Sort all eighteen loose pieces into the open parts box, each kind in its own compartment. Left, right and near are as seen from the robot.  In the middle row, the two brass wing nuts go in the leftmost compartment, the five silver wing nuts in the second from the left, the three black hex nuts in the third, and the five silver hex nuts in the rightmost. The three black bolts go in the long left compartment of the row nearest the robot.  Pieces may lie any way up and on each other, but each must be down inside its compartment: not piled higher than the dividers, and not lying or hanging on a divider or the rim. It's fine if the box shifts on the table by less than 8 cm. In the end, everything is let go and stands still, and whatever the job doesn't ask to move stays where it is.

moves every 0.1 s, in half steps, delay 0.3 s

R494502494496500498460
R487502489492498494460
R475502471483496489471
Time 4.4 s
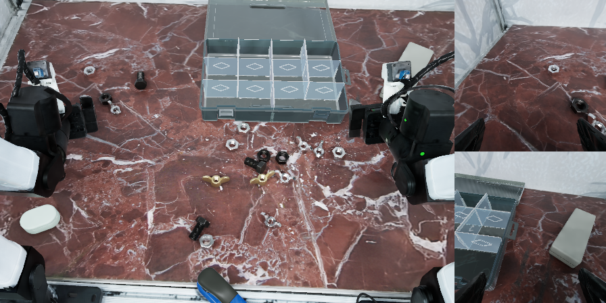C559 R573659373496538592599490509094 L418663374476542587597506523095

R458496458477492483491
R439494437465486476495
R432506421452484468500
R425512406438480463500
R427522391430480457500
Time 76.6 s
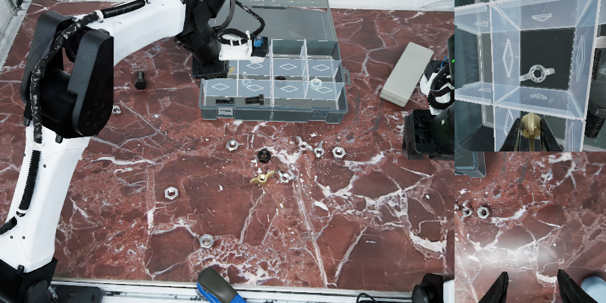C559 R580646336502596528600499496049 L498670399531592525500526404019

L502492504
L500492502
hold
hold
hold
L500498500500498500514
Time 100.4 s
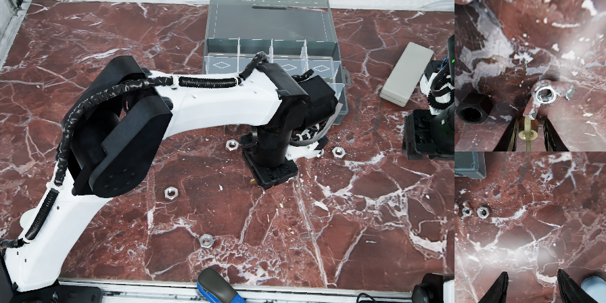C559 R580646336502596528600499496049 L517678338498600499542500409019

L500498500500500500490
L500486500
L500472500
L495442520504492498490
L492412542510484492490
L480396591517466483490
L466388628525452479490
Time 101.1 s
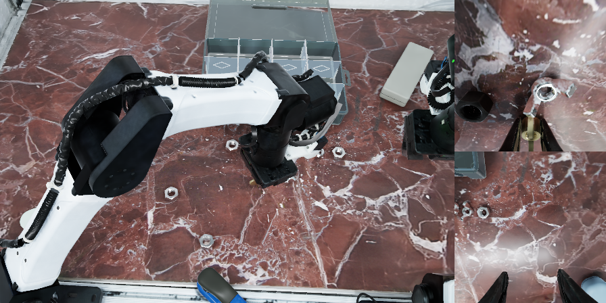C559 R580646336502596528600499496049 L516676338497600498543500410019

L460388656531440470490
L460392666534434466490
L464408668536434460490
L472416672536434456490
L482430665536440454490
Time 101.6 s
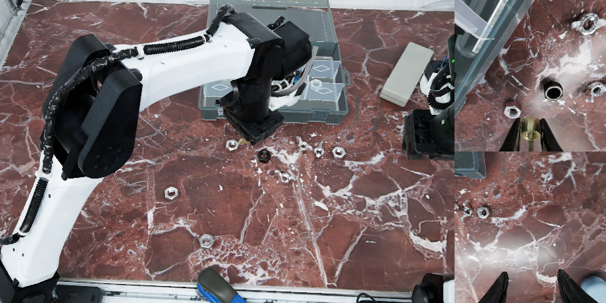C559 R580646336502596528600499496049 L508665361504600508569503428019

L490438661534444452490
L502470628528458459490
L511500600520468465490
L523522561515484475490
L528532537511494481490
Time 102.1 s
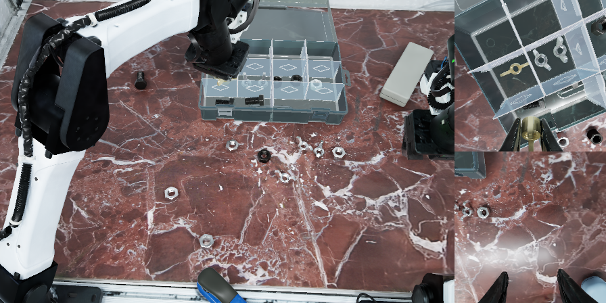C559 R580646336502596528600499496049 L497657391516594530592496462019

L527538521509500488490
L525538519510500490490
L523530519510502492490
L521524515508502492490
L521512515508502492490
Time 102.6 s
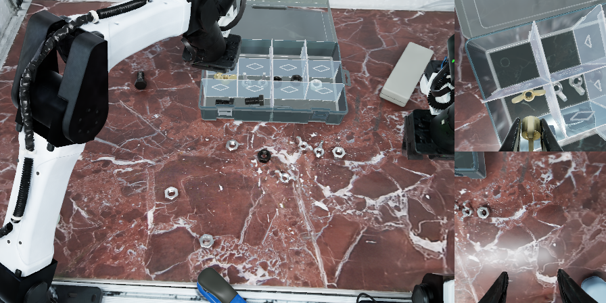C559 R580646336502596528600499496049 L498665397520592534595491470019

L521502515510502492490
L519500511508502494490
L518500509508502494490
L516498509506504494490
L516498509506504494490
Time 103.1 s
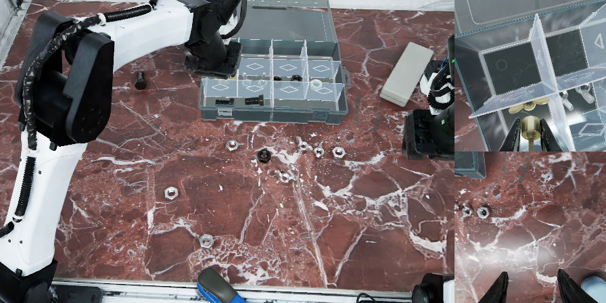C559 R580646336502596528600499496049 L498668397521591535595490470019

L516496507506504494490
L516496507506504496490
L514498507506504496490
L512496505
L508498504
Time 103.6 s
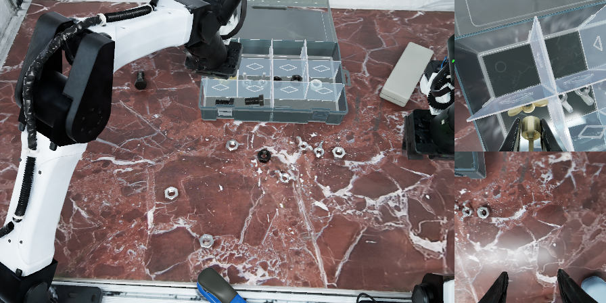C559 R580646336502596528600499496049 L499669398522591536595489470019

L504500500
hold
hold
hold
hold
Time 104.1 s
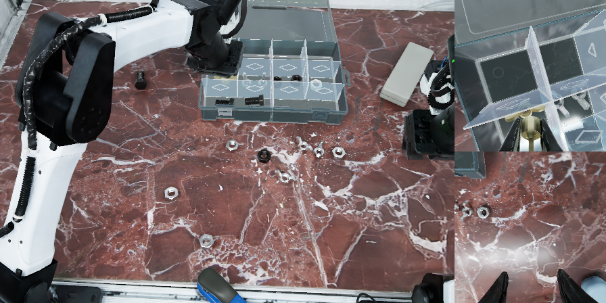C559 R580646336502596528600499496049 L500669399523590537594488469019

hold
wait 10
L500496500500498500514
L500496500500498500506
L498484498
L498470496
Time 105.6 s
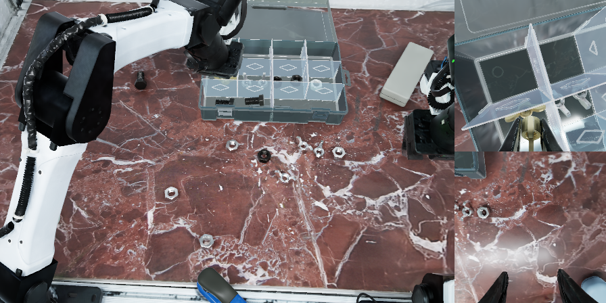C559 R580646336502596528600499496049 L500669399523590537594488469022

L490432490
L483392485
L430386493492490502517
L380392504486480505517
L332438512479472511509
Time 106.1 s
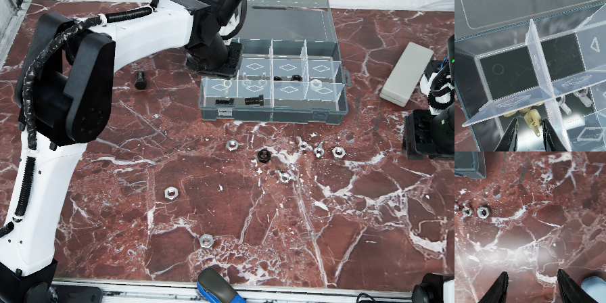C559 R580646336502596528600499496049 L499667397522591535594489469025

L304486509471468515500
L318526497469472518500
L339542492471476515500
L381556490477484513500
L409576488477488513500
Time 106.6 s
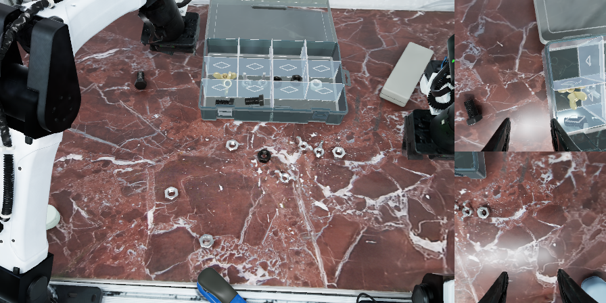C559 R580646336502596528600499496049 L470657401512595528599491488041

L445586487481494511500
L471586489484498509500
L486576495490500506500
L490566506494500504500
L492556508
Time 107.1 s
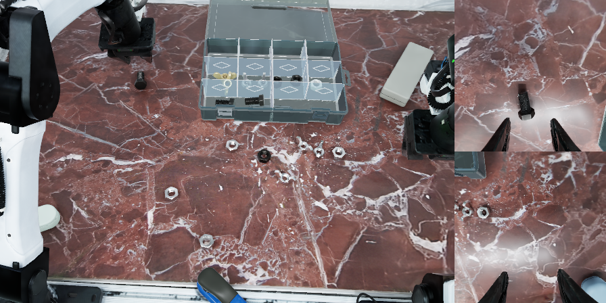C559 R580646336502596528600499496049 L454667401505598519600495497041

L490550506
L490540500
L490532498
L488528495494498504500
L488526493494498504500
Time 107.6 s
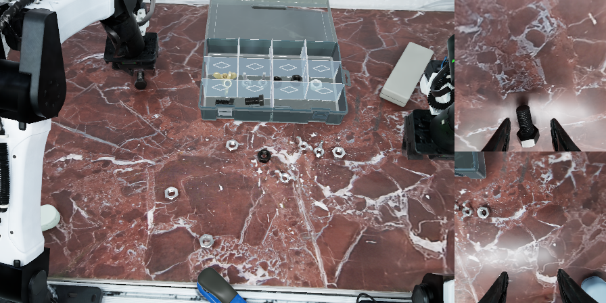C559 R580646336502596528600499496049 L454674402506598519600495497041

L488526491494498504500
L488526491494498504500
L488522493494498504500
L490518494494498504500
L490514496494498504500
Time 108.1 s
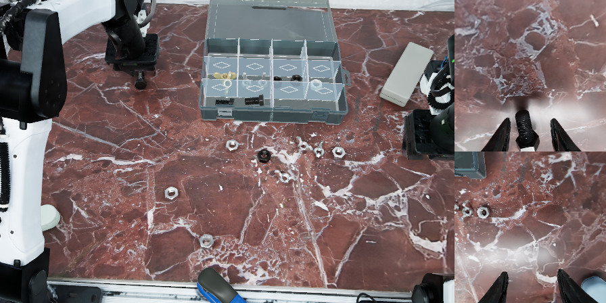C559 R580646336502596528600499496049 L454675402505598519600495497041

L492506496
L496498498
L496496498
L496496500
L498496502
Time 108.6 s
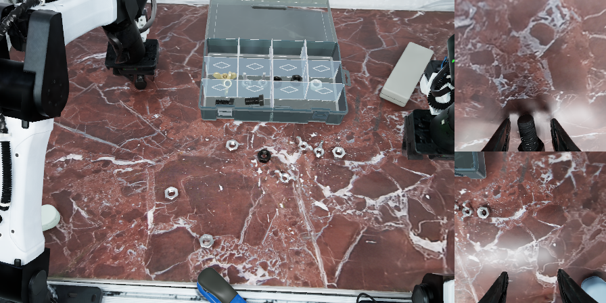C559 R580646336502596528600499496049 L453678402504598517600497497041

L502496502
L504496502
L504496502
L504496502
L504496502
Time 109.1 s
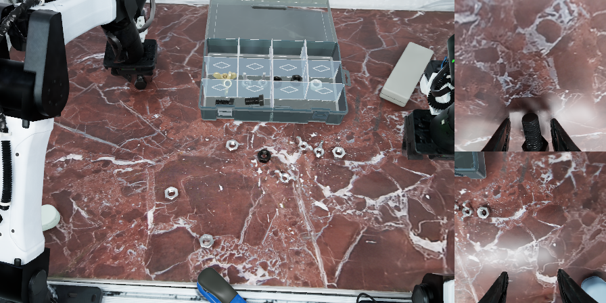C559 R580646336502596528600499496049 L452678401503599516600498498041

L504496502
L504496502
L504496502
L504496502
L504496502
L504496502
L502498502
L502498502
L502498502502502498466
L502498502502500498466
L500484500502500498483
L500472494502500498493
L527442487502522500493
L553414477504542500493
L598390465510580500490
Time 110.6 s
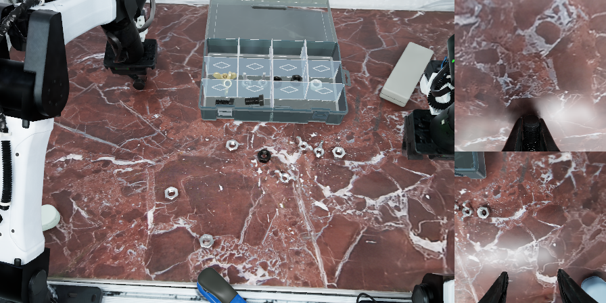C559 R580646336502596528600499496049 L452678402503599516600498498015

L640378453516610497490
L661386444520630497490
L663402442522638497490
L655424442526638499490
L649436445530636499490
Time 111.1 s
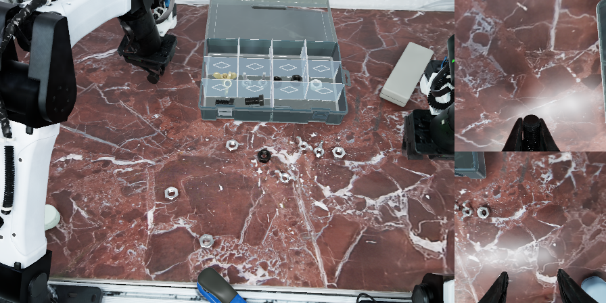C559 R580646336502596528600499496049 L471665396510598518588499453015

L634452451532624498490
L626460458532614496490
L591486476528586495490
L566510489522562495490
L536532500514536495490
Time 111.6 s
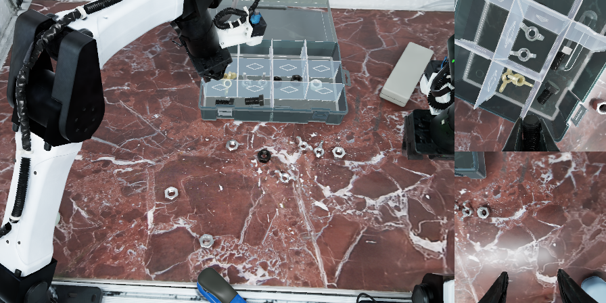C559 R580646336502596528600499496049 L500657385524596516526510404015

L516550503508520496490
L510558502502512496490
L512556503502508494490
L514544507502504494490
L512542505502504494490
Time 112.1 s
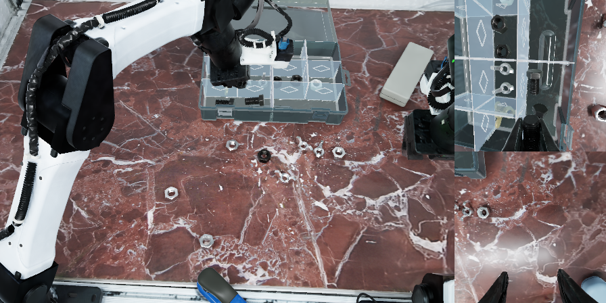C559 R580646336502596528600499496049 L507662383529594517501518402015

L510534504
L508530500
L508522500
L506520498
L504520496
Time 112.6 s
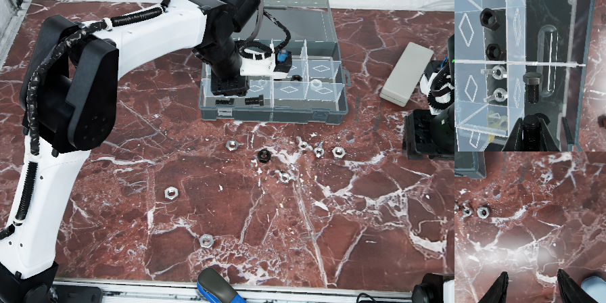C559 R580646336502596528600499496049 L508666384530593519500520402015

L504520494
L504518496
L504512498
L502504500
hold
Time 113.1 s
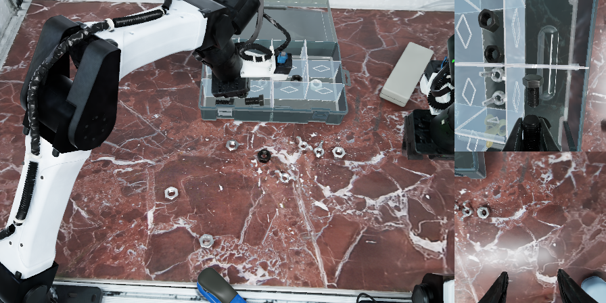C559 R580646336502596528600499496049 L508668384531593518500519402016

hold
hold
hold
L498498500500498500514
L498498500500498500506
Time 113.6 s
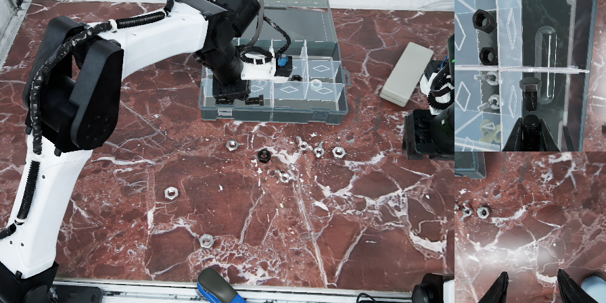C559 R580646336502596528600499496049 L509669384532593518499519402016

L496486500
L494474496
R494502504500492498500 L488438493
R488506507498484496500 L482402491
R475516517492462490500 L443382473496476500529
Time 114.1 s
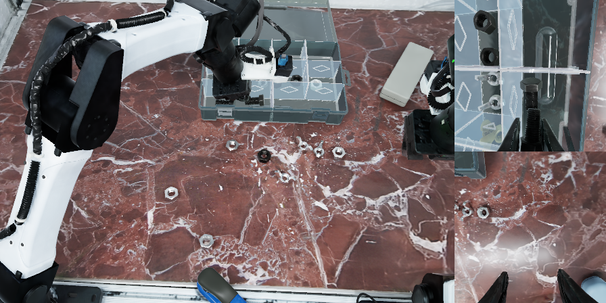C559 R580646336502596528600499496049 L509669384532593518499519402021

R461526530487442485500 L402370455492452498529
R446536545483414479500 L360392431488428499515
R439536557483396477500 L340422424484412501500
R435540563483382479500 L336458424484404503500
R433546563481376483500 L340476428484402503500
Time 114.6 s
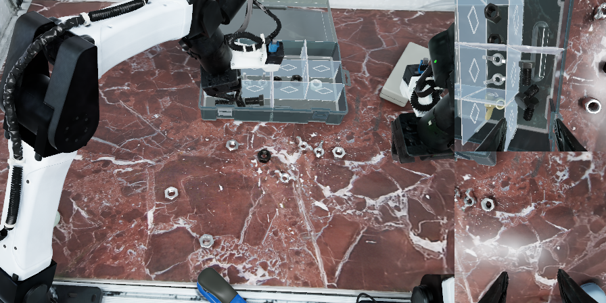C559 R574651338501598520598495520049 L497655377530594517514514402049

R437550557483378487500 L340482430488400501500
R438552549482382491500 L340478432492398500500
R450552536486400495500 L340476432496398498500
R455552528486416499500 L340480430498398498500
R471550513490444500500 L348484427498404500500
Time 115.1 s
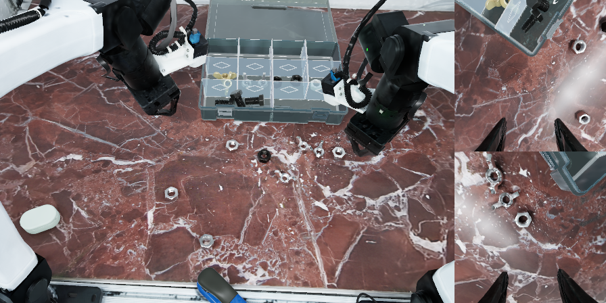C559 R561662350502600506559494580049 L465650360518596520567503425049

R480548507494464502500 L358488429498412500500
R488546501496480502500 L383488440498426500500
R490550494496488502500 L401492447496438500500
R493550486494492502500 L432494459496456502500
R493544486494494502500 L454498466494470504500
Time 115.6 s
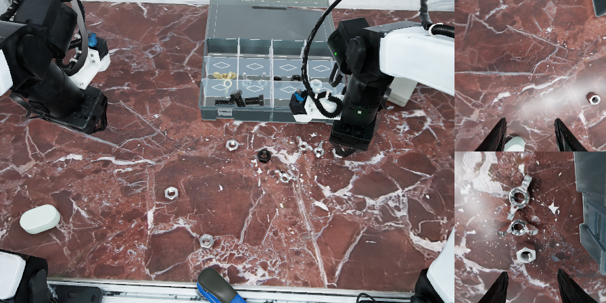C559 R556670355502600503530496595049 L437647348508596528597500475049

R491530488494494502500 L473500475496482504500
R492522490494496502500 L479500481496488504500
R493518486492496502500 L483500483496490504500
R493516482492496502500 L485498487496492506500
R495516480490496500500 L487498487496494506500
